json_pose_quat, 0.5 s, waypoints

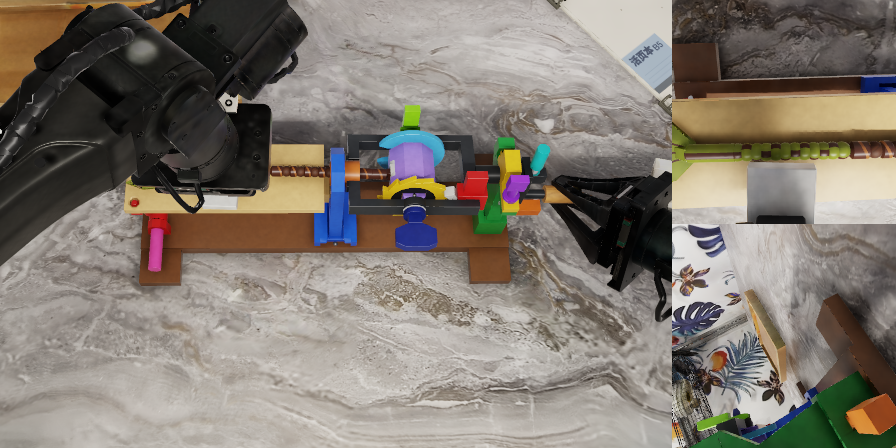R 325 -240 81, 60 71 -35, -50 -1 -87, 16. L 307 78 166, 25 -4 -97, -3 -100 4, 21. Camera -4 -6 834, 36 -2 -93, 1 -100 3
{"right": {"position": [0.325, -0.240, 0.081], "rotation": [0.561, -0.705, 0.424, -0.091], "gripper": 0.016}, "left": {"position": [0.307, 0.078, 0.166], "rotation": [0.020, 0.992, -0.012, 0.126], "gripper": 0.021}}

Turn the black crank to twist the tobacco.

{"right": {"rotation": [0.561, -0.706, 0.424, -0.092], "gripper": 0.014}, "left": {"position": [0.297, 0.041, 0.175], "rotation": [0.018, 0.990, 0.004, 0.140], "gripper": 0.000}}
